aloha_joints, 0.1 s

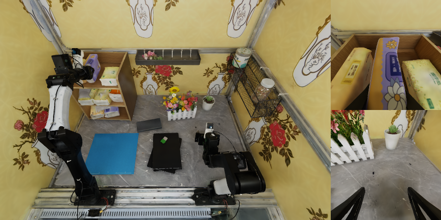R joints 5 82 13 42 11 5, 344 -311 70, 89 -12 -44, -13 -99 1, 89. L joints 9 116 136 -45 12 5, 558 364 400, 91 -6 -42, -6 -100 1, 35. Camera -136 -64 882, 64 1 -77, 0 -100 -1
[0.155, 2.017, 2.368, -0.790, 0.217, 0.093, 0.40, 0.079, 1.429, 0.231, 0.733, 0.190, 0.085, 1.00]

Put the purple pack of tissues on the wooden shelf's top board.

[0.150, 2.029, 2.324, -0.819, 0.205, 0.107, 0.33, 0.079, 1.429, 0.231, 0.733, 0.190, 0.085, 1.00]
